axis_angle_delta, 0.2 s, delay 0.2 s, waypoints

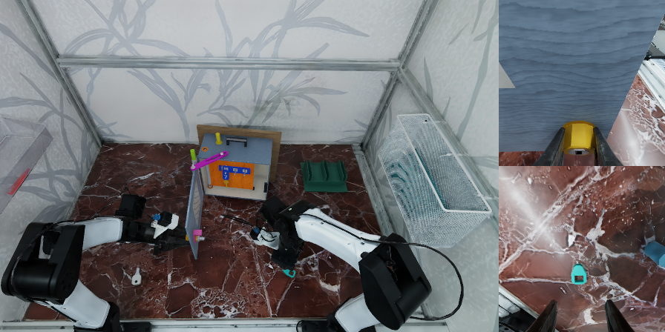R 191 -173 79, 1 -4 -100, 88 -47 3, 43. L 242 122 112, 1 -96 -29, -100 0 -1, 27. Camera -151 -43 902, 65 -2 -76, -1 -100 2

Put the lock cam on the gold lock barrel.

right position: -1.2 -1.5 -2.1; rotation: -0.76 0.63 0.18 5.5; gripper: 4.3
left rotation: 0.19 -0.91 0.36 0.5; gripper: 0.0
